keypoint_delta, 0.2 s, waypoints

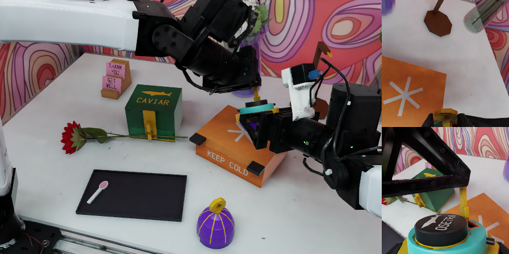R 135 377 487, -55 24 80, 83 25 50, 80. L 118 331 538, 63 61 48, 78 -46 -43, 19. Camera 566, 0 64 77, 100 0 0

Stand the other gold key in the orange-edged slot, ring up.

R500500500534510520466490480 L502500501490504505520488489
